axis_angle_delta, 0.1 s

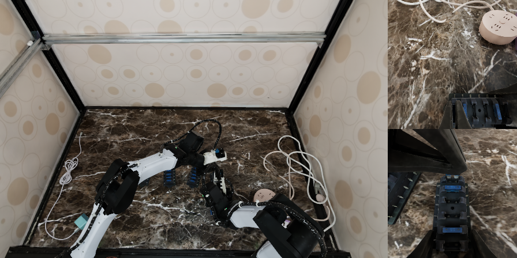R 284 -174 23, 73 -3 -69, -3 -100 2, 47. L 361 -175 63, -3 -77 -64, -100 3 1, 4. Camera -100 -74 929, 62 -1 -79, -2 -100 -1

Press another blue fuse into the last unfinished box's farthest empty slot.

right position: 0.0 0.0 0.0; gripper: 4.0
left position: -0.1 0.0 -1.7; rotation: 0.76 0.65 0.00 1.2; gripper: 0.0
